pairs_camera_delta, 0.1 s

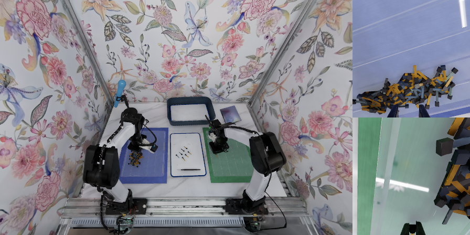R 251 219 931, 0 66 75, 96 -21 18, 6. L -210 186 863, -1 64 76, -33 72 -61, 21. Camera 873, 1 -64 -76

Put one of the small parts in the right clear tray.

R: position x=+0 y=-7 z=-8 rotation rx=+0.1 ry=+0.0 rz=+0.0 grip=+15 | L: position x=+0 y=+0 z=+0 rotation rx=+0.0 ry=-0.1 rz=-0.1 grip=+1
